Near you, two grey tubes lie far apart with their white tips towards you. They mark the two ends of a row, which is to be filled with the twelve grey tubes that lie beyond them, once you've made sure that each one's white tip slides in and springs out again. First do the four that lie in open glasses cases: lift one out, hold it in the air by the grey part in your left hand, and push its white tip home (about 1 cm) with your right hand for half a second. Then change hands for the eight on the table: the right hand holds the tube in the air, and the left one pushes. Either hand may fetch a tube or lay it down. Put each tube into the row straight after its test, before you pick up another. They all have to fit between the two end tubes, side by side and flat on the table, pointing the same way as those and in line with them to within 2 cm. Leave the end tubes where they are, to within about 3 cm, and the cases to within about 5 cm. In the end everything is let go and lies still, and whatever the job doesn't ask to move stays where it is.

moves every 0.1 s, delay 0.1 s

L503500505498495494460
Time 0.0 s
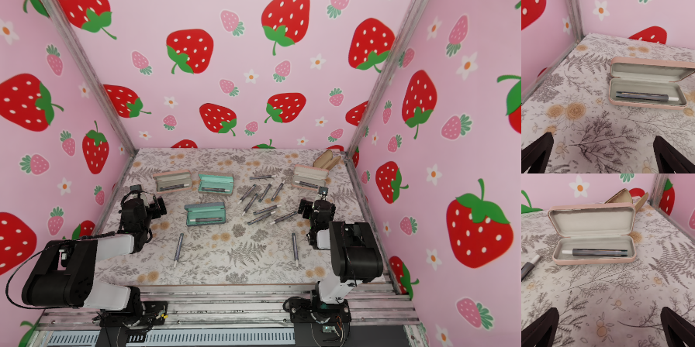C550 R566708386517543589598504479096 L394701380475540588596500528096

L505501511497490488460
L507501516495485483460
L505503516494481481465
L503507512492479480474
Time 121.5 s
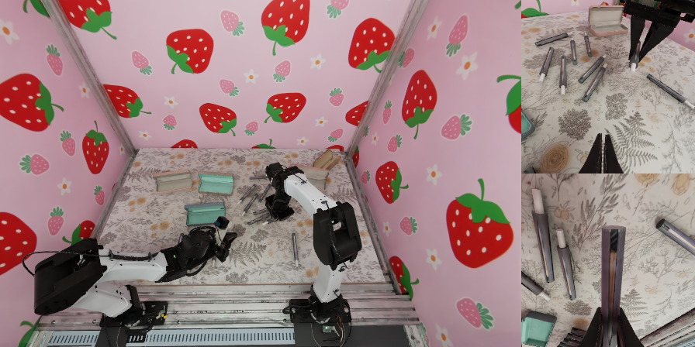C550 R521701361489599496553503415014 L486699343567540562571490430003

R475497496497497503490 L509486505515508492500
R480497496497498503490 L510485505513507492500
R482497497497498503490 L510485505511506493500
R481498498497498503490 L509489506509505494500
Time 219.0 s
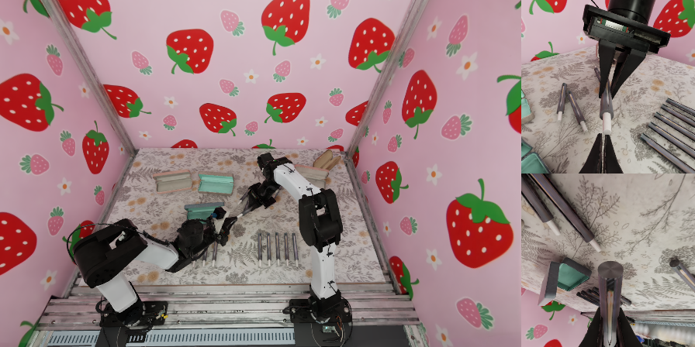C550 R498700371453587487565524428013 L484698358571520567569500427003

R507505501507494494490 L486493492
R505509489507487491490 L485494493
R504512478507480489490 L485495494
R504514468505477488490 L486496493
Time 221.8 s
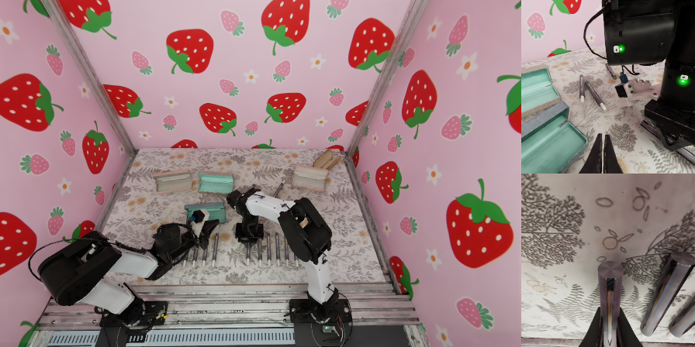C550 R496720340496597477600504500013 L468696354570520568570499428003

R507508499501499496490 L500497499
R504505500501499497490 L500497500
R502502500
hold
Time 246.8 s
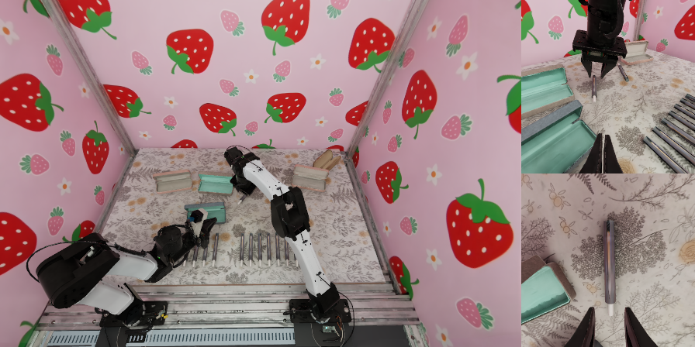C550 R490707399499596527583515446028 L466695356562519576578501437003

R499497500
R499496500
R499496500
R499496500
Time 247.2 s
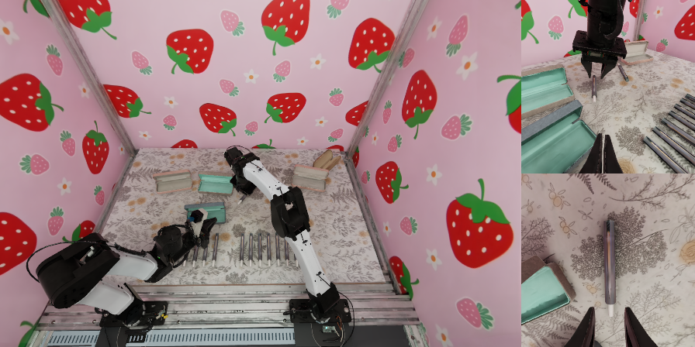C550 R490708399499596527583515446028 L466695356562519576578501437003

R499507503499500499500
R499516506498500498500
R500523508497501498500
R501525506496501497500
R503530503495501496500
R504528503495501497500
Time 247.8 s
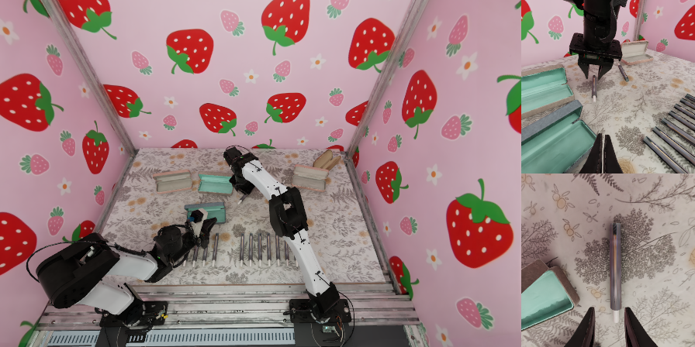C550 R489710401500596527583515446028 L466695356562519576578501437003

R504525504496501497500
R504523504496501497500
R503522503496501497500
R504522502496501497500
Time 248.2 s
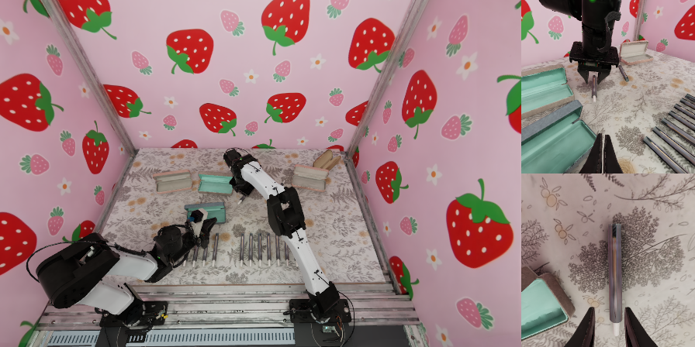C550 R489714402501597525583514445028 L466695356562519576578501437003

R505523501496501497500
R505523501496501497500
R505521502496501497500
R504518502496500498500
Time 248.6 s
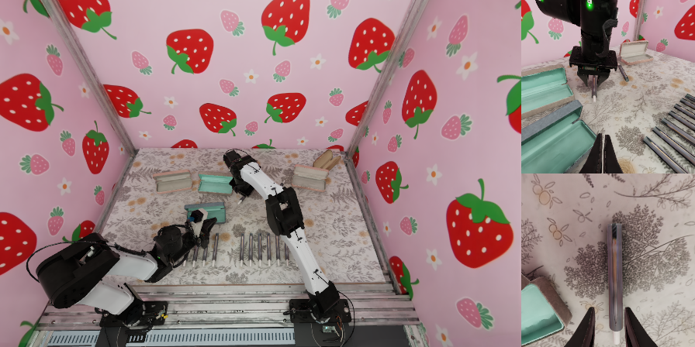C550 R489717402502597524583512445028 L466695356562519576578501437003

R504515501497500498500
R505513500497500498500
R504513499497500498500
R504513499497500498500
R504512499497500498500
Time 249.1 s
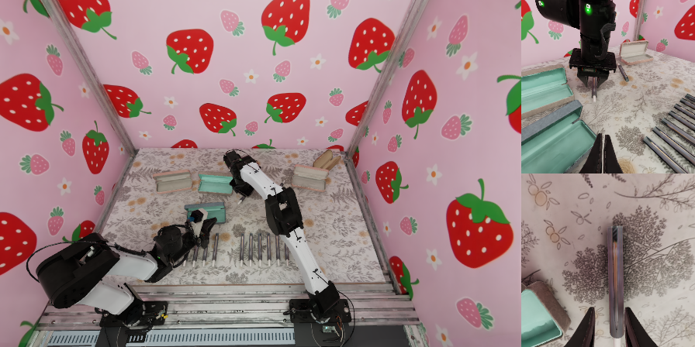C550 R489718403502597523582511445028 L466695356562519576578501437003

R503509499
R501504499
hold
R499498501
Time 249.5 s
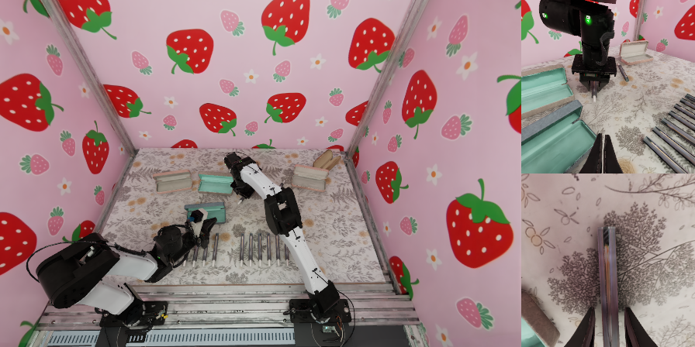C550 R490721402504598521582508444028 L466695356562519576578501437003

hold
hold
hold
hold
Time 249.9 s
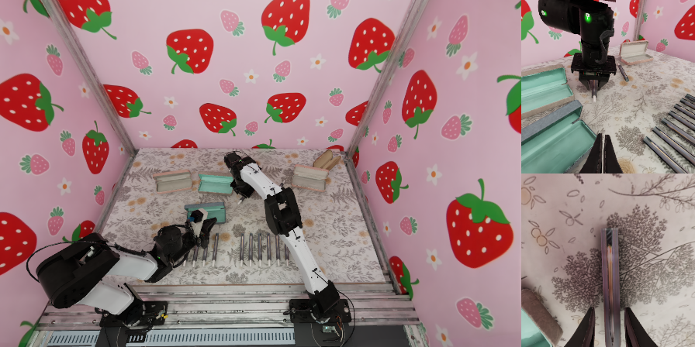C550 R490720403504598521583509444028 L466695356562519576578501437003

R500501499500500500472
R500501499500500500472
R500501499500500500488
R500501499500500500488
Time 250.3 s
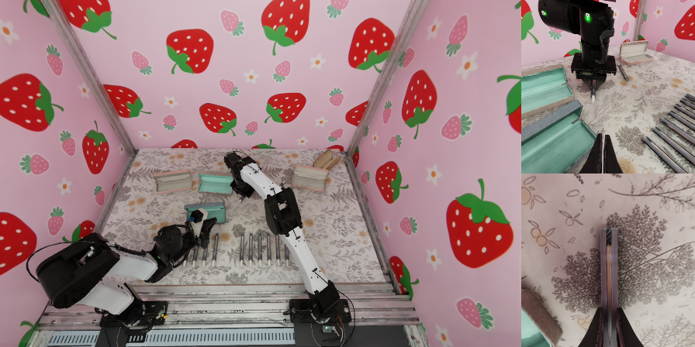C550 R490720403504598521583509444014 L466695356562519576578501437003

R500501499500500500488
hold
R499486498501500502490 L501500502
R499471496503501503490 L502500503
R499458496504501505490 L502500504
R494449486503502508490 L504500506
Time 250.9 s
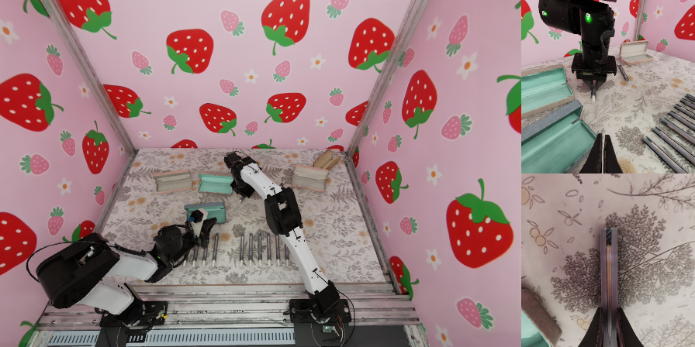C550 R490720402504598521583509444014 L466695356562519576578501437003

R488443478503503511490 L505501508
R485445471501504512490 L507501509
R481454464500504513490 L508500509
R476464460499504513490 L508498509
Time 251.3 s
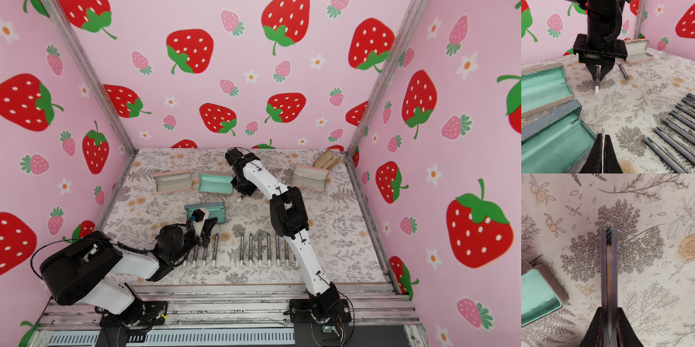C550 R490708396498598522580515442014 L467697357562520576578501437003

R477472459498504512490 L508498509
R479475473500504511490 L506498508
R482476479501505511490 L506498507
R484476483502505511490 L505497506
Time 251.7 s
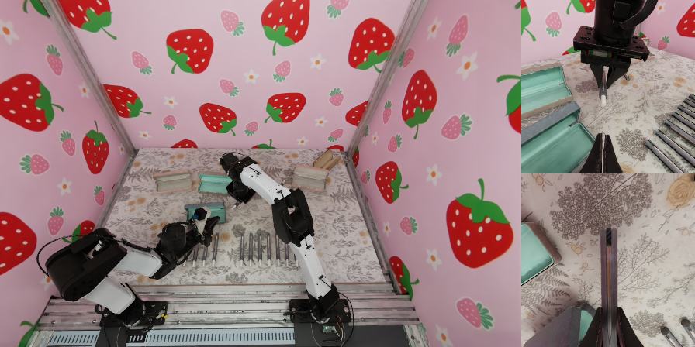C550 R486705385494598517579515440014 L468697358562521576578501437003

R486477482501504510490 L506496506
R484475483502503510490 L506496506
R485476486502502509490 L505496506
R487478488502502508490 L505497506
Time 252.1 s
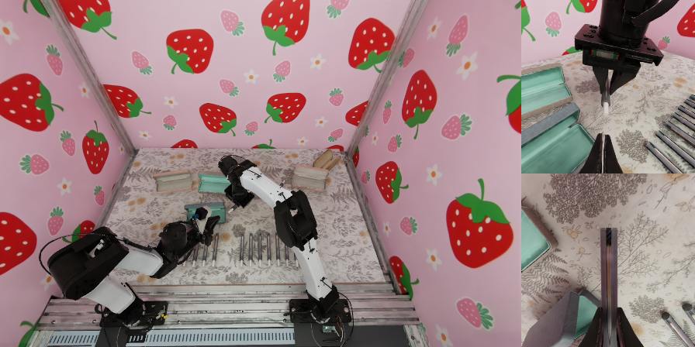C550 R484704379490598516576518438014 L468697359562521576578501437003

R488479490502502508490 L504497506
R489479490502502508490 L505497506
R489479489502502508490 L505496506
R489478490502502507490 L505497506
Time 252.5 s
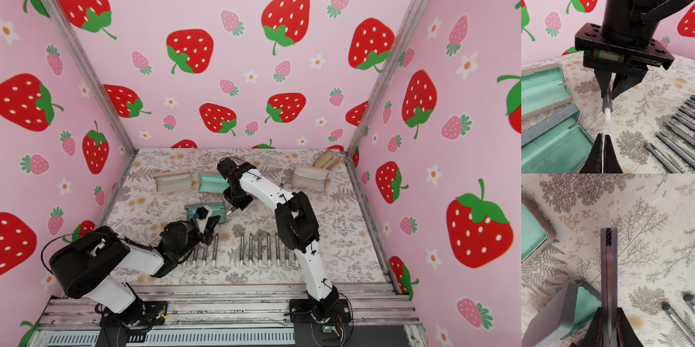C550 R483704376488598516575519437014 L468697359562521576578501437003

R490479493502502507490 L504497505
R491480496502501506490 L504497505
R492481497502501506490 L504496504
R493481497502501505490 L504496504
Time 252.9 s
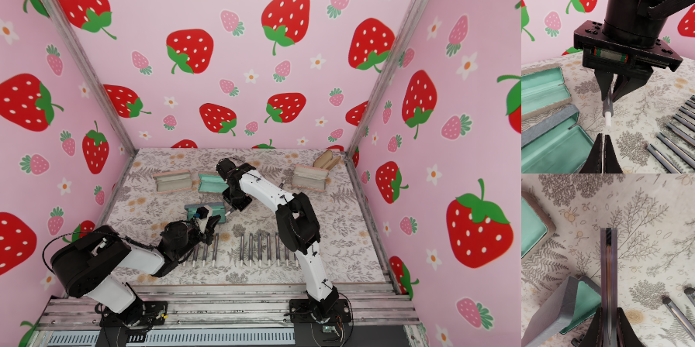C550 R482703375487598516574520436014 L469697360562521576578501437003

R493481497502501505490 L503497503
R494483498502500505490 L502498502
R495488499502500504490
R497494500
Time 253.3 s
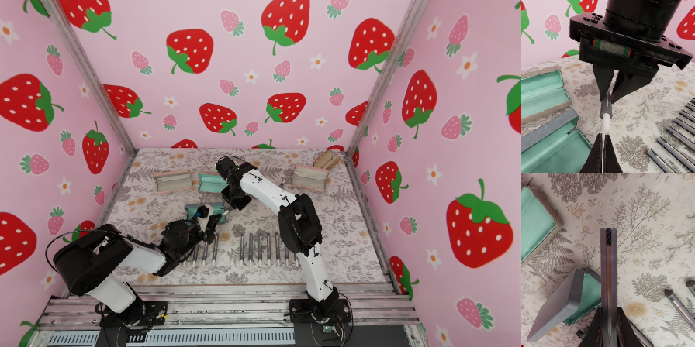C550 R481699374484597517573524436014 L470696361562519576577501437003

hold
R499502500
R500502500
R500503501
R500503501
R501502500
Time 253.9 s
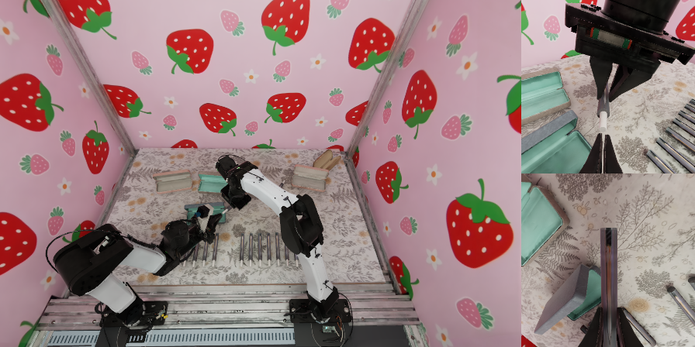C550 R480697374482597518573526436014 L470696361562519576577501436003

R501503500
R501503500
R501503500
R501503500
R501503500 L500501502499499500500
R501502500 L501502505
R501502500 L502503506
R501502500 L502504506
R501502500 L501503506
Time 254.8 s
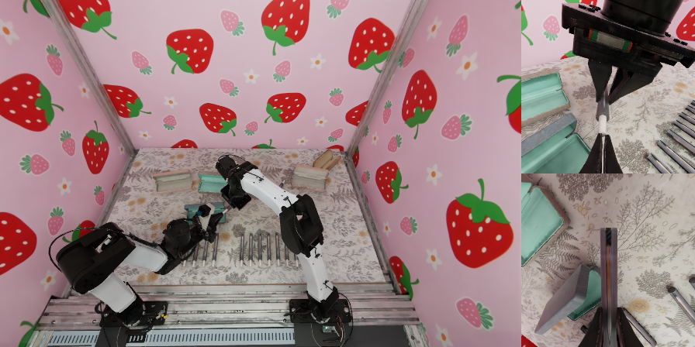C550 R480697374482597518573526436014 L471696362562519576577501436003

R501502500 L502501506
R501502500 L505502509
L507503512
R499502498 L508503514
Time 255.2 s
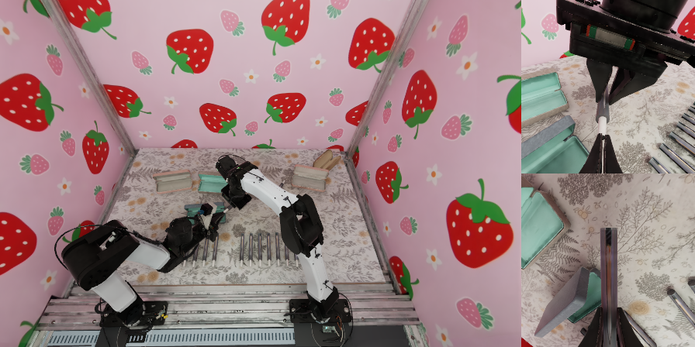C550 R481698376483597520572526436014 L473697364562519576577501436003

R497502496 L507502512
R495501494498498501490 L505502510
R494501493497498501490 L504502509
R493501493497498502490 L505502509
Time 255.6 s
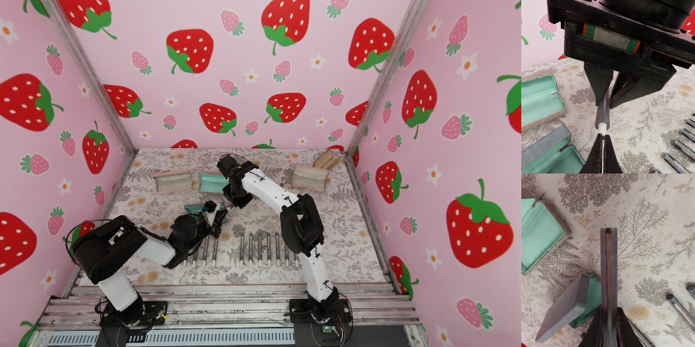C550 R482698377485597521572526435014 L475698367562519576577501436003

R492501493497498502490 L505502510
R491499492497498503490 L505501510
R490498491497497503490 L504500509
R488497490497497504490 L503499507
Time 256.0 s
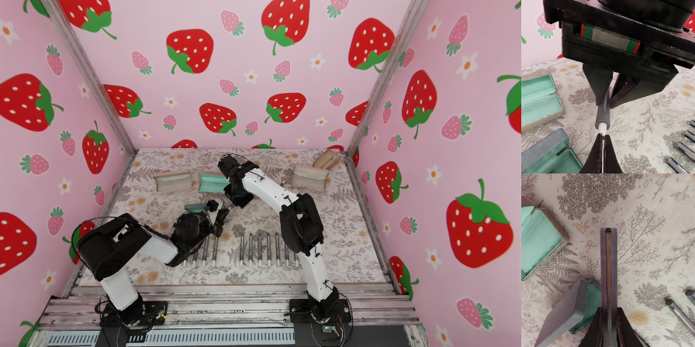C550 R484699378487597522571525434014 L476699368562520576577501436003

R487497488497497504490 L502498506
R487497488497496504490 L501498505
R487497488497496504490 L501498505
R487497488497496504490 L501499505
R487497488497496504490 L501499505
R487497488497496504490 L501498505
R487497488497496504490 L501499505
R487497488497496504490 L501498505
R487497488497496504490 L501498505
R487497488496496504490 L501498505
R487497488497496504490 L501498505
R487497488497496504490 L492496494
R487497488497496504490 L483493482
R487497488497496504490 L474491471
R491497492498498503490 L477491474
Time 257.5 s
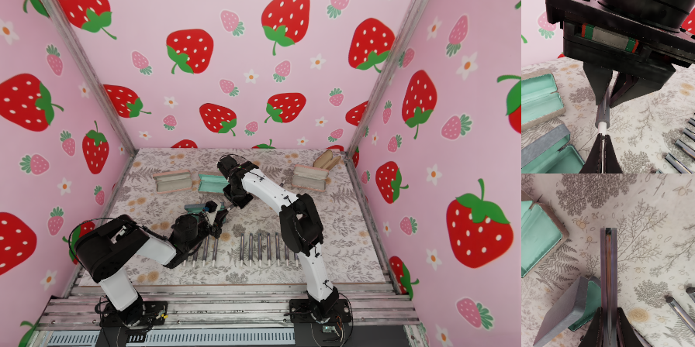C550 R482699376484597520572525435014 L474699365562520576577501436003

R499497501 L484492484
R507497508502502499490 L490493491
R510497511503503498490 L490493491
R510497511504503497490 L487493492501497499500
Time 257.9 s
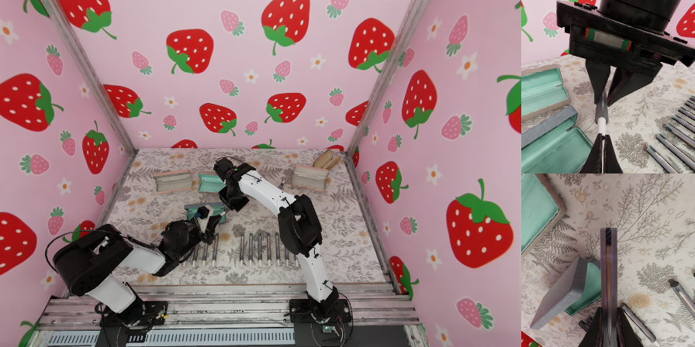C550 R477699372479597515574525437014 L469697360562520576577501436003

R510497512504503497490 L485497493500496500500
R509501497505496494490 L483501496499495501500
R509506481506489491490 L482503499498495501500
R508506479505488492490 L484504500498495501500
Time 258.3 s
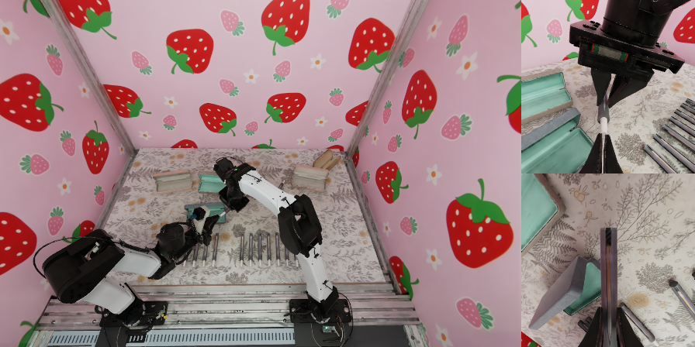C550 R478699371481597515575524438014 L467694358562517576577500437003

R506506471505484491490 L484505501498495501500
R503505470506481492490 L484506501498495501500
R505504476506485493490 L485505501498495501500
R505505473506483493490 L485503501499495501500
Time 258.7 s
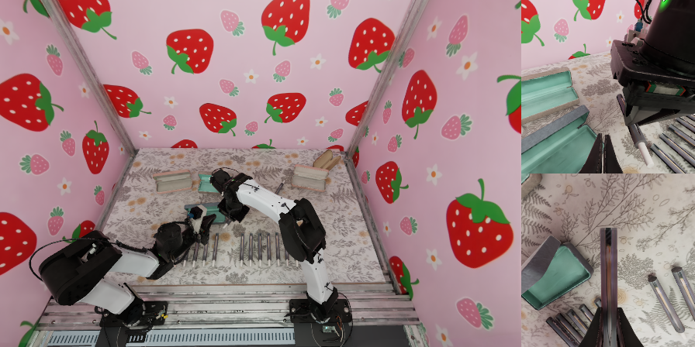C550 R479703361487598513585518451014 L464695359560518578579500439003

R505506472507481492490 L485502501499495501500
R505506477506485493490 L485503501499495501500
R504507474506483492490 L484504502498495501500
R504509472506482492490 L484504503498495501500
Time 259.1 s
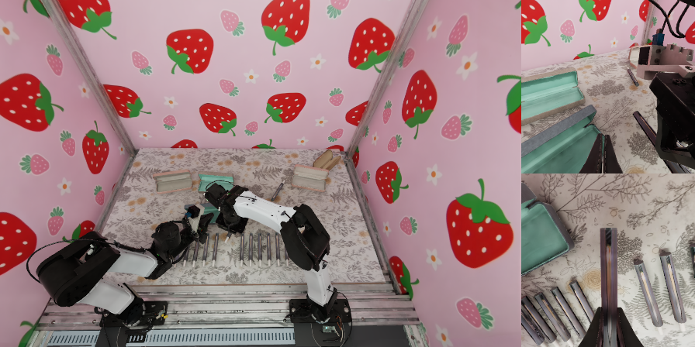C550 R480706350491599513594513467014 L462694360558517580581500441003

R507507478506485493490 L486504501498496501500
R505510476505483492490 L487504501499496500500
R505511480506484493490 L487505500499496501500
R506513481506485493490 L487504501499496501500
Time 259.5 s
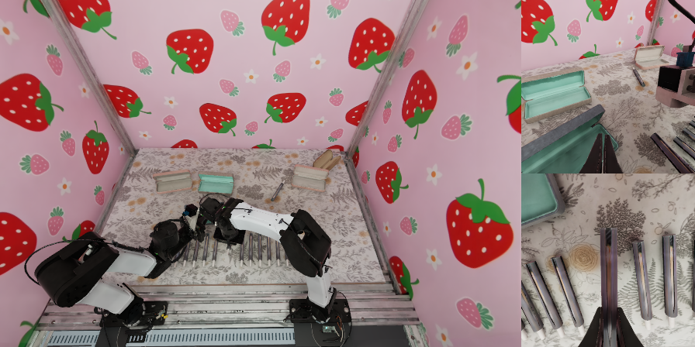C550 R480709341496599514598507484014 L459694362555518582583500444003

R505516487505488494490 L488503501499496500500
R503515496505492497490 L489503500499497500500
R503515502505495498490 L490502499499497500500
R504516503504496498490 L491503499
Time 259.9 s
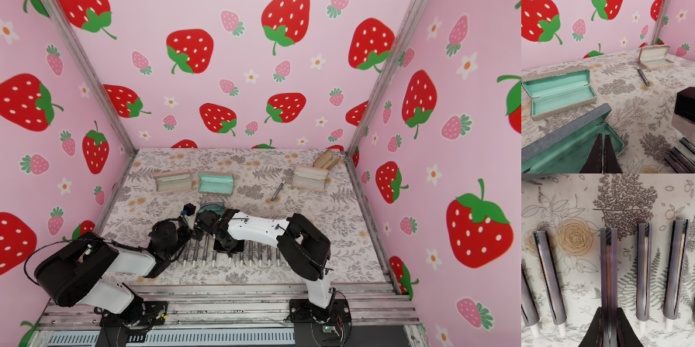C550 R480714336499599515600502496014 L457695363553518583584500446003

R504515502504496498490 L492502498
R503515502503497497490 L492502498
R504515501503497497490 L493502498
R504516501503497497490 L494502497499498500500
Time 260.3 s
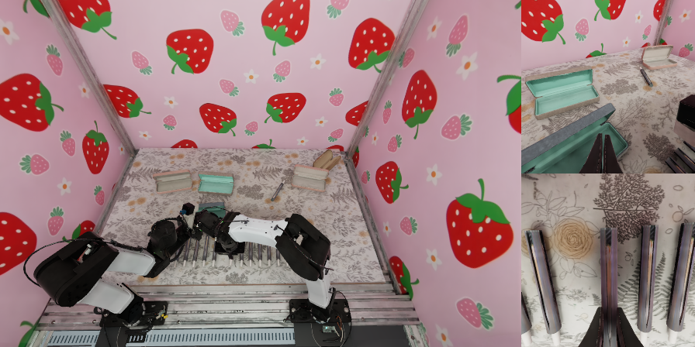C550 R480716336497599517600503498014 L456695364552518584585500447003

R506519500502497496490 L494502497
R506517499502497495490 L494502497
R506514500502498495490 L494502497
R506512500502499496490 L495502498
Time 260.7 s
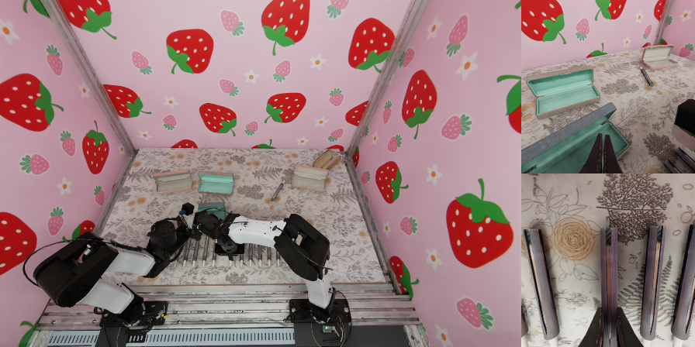C550 R479718336497598518600503500014 L455695363552518584585500447003

R507511500502499496490 L496502499
R507511500501499496490 L497502500
R508511500501499495490 L498502500
R506509500501499496490
